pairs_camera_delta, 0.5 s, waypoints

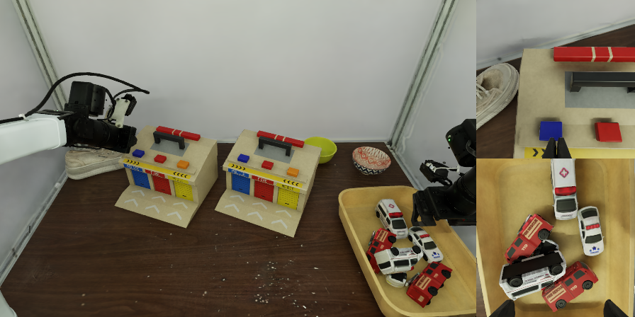R 405 129 633, 0 57 82, 100 -2 1, 69. L -282 -47 818, 25 7 97, 94 21 -26, 0. Camera 669, 0 -78 -63

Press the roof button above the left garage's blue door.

R: position x=+30 y=+20 z=+55 rotation rx=-8.7 ry=-0.2 rz=-8.7 grip=-15 | L: position x=+0 y=+22 z=+33 rotation rx=+0.2 ry=-0.3 rz=+0.0
